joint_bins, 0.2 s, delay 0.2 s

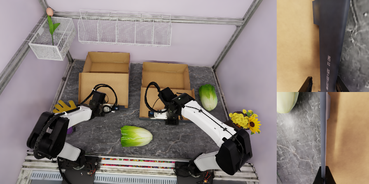R joints 36 84 67 -67 5 -55, 227 -159 129, 13 0 -99, 99 0 13, 5. L joints -16 86 36 -8 -12 74, 331 241 36, 56 4 -83, -83 -4 -56, 37. Camera -118 4 908, 55 1 -83, 5 -100 2

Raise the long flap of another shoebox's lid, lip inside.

128 128 128 128 128 128 0 128 128 128 128 128 129 99
